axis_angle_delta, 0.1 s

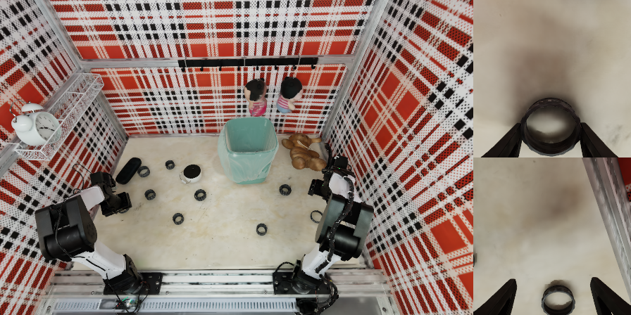R 317 -443 70, 24 -10 -97, -39 -92 0, 80. L 295 441 18, 24 12 -96, 43 -90 0, 55. Camera -129 -86 890, 63 1 -78, 0 -100 -2

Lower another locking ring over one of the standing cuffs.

right position: -2.1 0.6 -0.4; rotation: -0.40 -0.87 -0.29 1.2; gripper: 8.0
left position: 0.1 -0.3 2.2; rotation: -0.09 -0.20 -0.98 1.0; gripper: 1.4
